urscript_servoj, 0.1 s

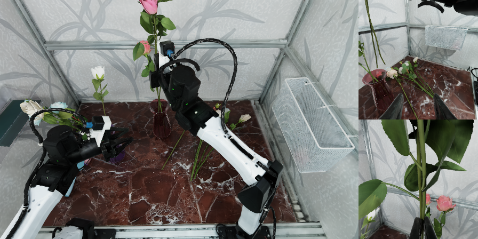R joints 43 101 113 1 20 -3, 427 13 530, 91 38 19, 39 -92 -3, 6. L joints -11 52 51 -7 49 6, 252 120 352, 47 -88 -10, -88 -47 1, 41. Camera -114 -51 882, 63 -1 -78, -2 -100 0
servoj([0.7566, 1.7698, 1.9729, 0.0168, 0.3545, -0.0489]) # right
rq_move(239) # right
servoj([-0.1940, 0.8990, 0.8841, -0.1299, 0.8630, 0.0972]) # left
rq_move(143) # left

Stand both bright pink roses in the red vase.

servoj([0.8136, 1.8721, 1.9230, 0.2668, 0.5961, -0.1322]) # right
rq_move(255) # right
rq_move(140) # left
